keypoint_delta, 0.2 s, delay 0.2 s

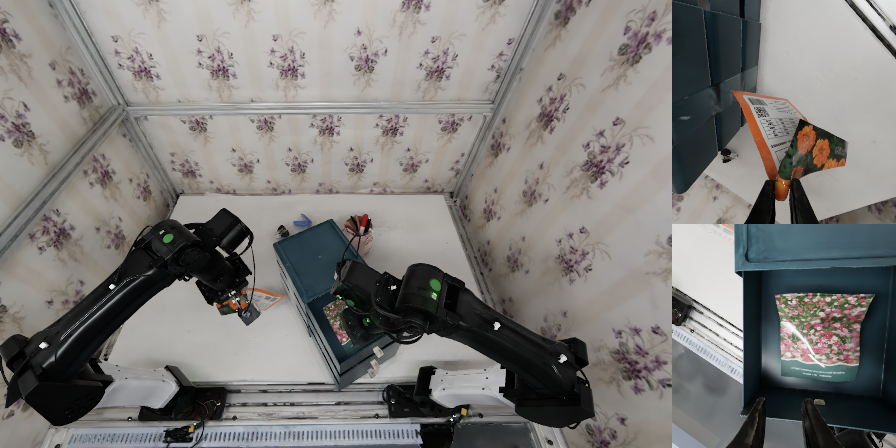R 39 593 237, -30 92 23, 85 15 50, 24. L -217 620 327, 14 97 18, -75 23 -62, 8. Camera 866, 0 76 65, 100 0 0

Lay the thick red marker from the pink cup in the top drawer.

R505503525495497507507499509 L500500500507498506494502495
